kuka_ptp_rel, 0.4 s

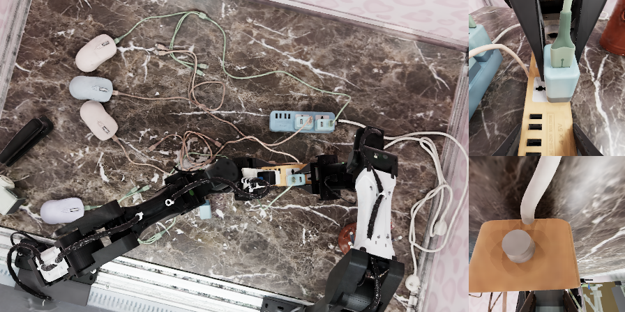R joints -3 121 87 -73 -36 65, 336 -218 64, -22 61 -76, -95 -31 2, 26. L joints -48 127 67 31 21 13, 326 -151 43, 28 -84 -46, -95 -30 -2, 50. Camera 305 -52 1169, 4 0 -100, 24 -97 1

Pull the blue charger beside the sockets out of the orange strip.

R: PTP_REL {A1 0.08, A2 -1.25, A3 3.26, A4 -4.48, A5 -0.22, A6 0.19}
R: GRIP(0.0)
L: PTP_REL {A1 0.19, A2 0.03, A3 -0.08, A4 0.17, A5 0.70, A6 -0.06}
L: GRIP(7.3)
